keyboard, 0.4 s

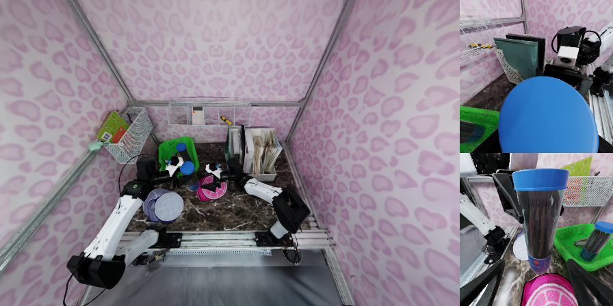R -144 642 354, -99 12 -5, -4 2 100, 91. L -205 584 361, 84 33 43, 45 0 -89, 62. Camera 885, -1 77 64, 100 1 0

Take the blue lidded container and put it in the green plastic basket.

R> d54 r3 s12 e10 l1 L> a37 r3 w19 q11 x42
